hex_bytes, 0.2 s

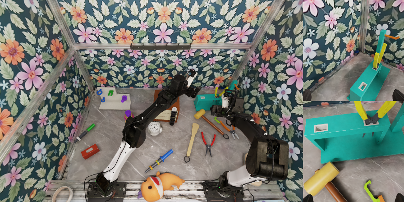R 431 746 545, 1 68 73, 100 6 -6, 92. L 254 609 637, 76 21 62, 63 0 -78, 93. Camera 889, 0 77 64, 100 1 0

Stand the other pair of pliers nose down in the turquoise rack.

7157AE7BE7C965C854000800800800800800800000
